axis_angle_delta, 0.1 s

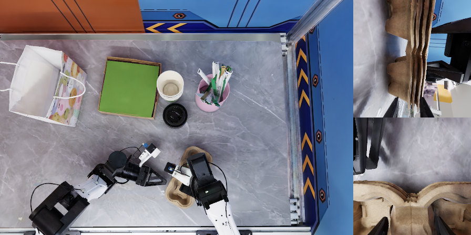R 227 -182 61, 12 27 -96, 89 -45 -1, 58. L 212 -86 49, -31 -94 -15, -2 -15 99, 26. Camera 288 -137 1152, 14 0 -99, -1 -100 0

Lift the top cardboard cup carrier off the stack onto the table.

right position: 0.0 0.0 0.0; rotation: -0.30 0.47 -0.83 0.1; gripper: 5.6
left gripper: 2.6
